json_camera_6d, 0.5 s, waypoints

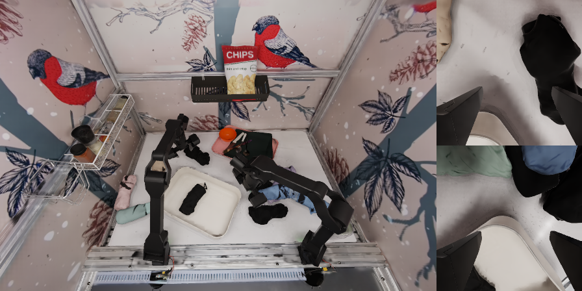R 124 206 807, -7 55 83, 46 76 -46, 73. L -187 40 980, -1 51 86, 83 -47 29, 73. Camera 875, -1 -65 -76
{"right": {"position": [0.124, 0.206, 0.807], "rotation": [0.883, -0.352, 0.310, 0.463, 0.759, -0.458], "gripper": 0.073}, "left": {"position": [-0.187, 0.040, 0.980], "rotation": [-0.555, -0.717, 0.423, 0.832, -0.471, 0.293], "gripper": 0.073}}

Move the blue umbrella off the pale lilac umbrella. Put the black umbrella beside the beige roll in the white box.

{"right": {"position": [0.282, 0.175, 0.815], "rotation": [0.993, -0.093, 0.070, 0.117, 0.755, -0.646], "gripper": 0.073}, "left": {"position": [-0.091, 0.023, 0.983], "rotation": [-0.823, -0.513, 0.245, 0.569, -0.742, 0.355], "gripper": 0.073}}
